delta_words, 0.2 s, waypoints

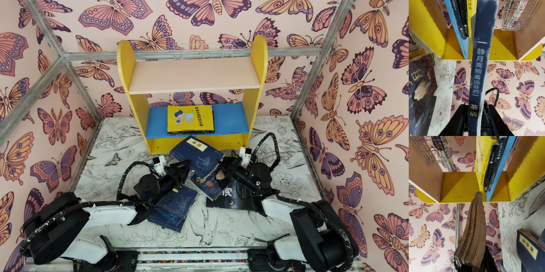R 44 682 446, -76 1 65, 0 100 -1, 10. L -72 683 422, 66 2 75, 2 -100 1, 29. Camera 882, -1 77 64, 100 1 0

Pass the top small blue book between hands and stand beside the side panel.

R down 1 tipaway 0 close 10 L left 3 away 4 tipright 1 close 8
